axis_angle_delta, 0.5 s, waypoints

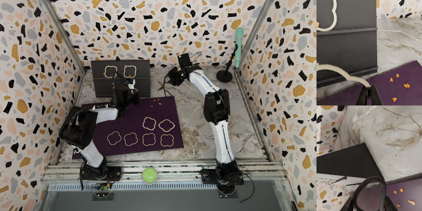R 541 -32 142, 40 59 -71, -46 -54 -71, 39. L 434 154 130, 83 -32 -46, -26 -95 18, 5. Camera -199 -11 928, 56 4 -82, 3 -100 -2

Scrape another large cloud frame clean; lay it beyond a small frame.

right position: 0.0 0.0 0.0; rotation: 0.22 -0.98 0.04 0.1; gripper: 0.0
left position: -3.6 -7.3 2.2; rotation: 0.53 -0.39 -0.75 17.0; gripper: 0.0
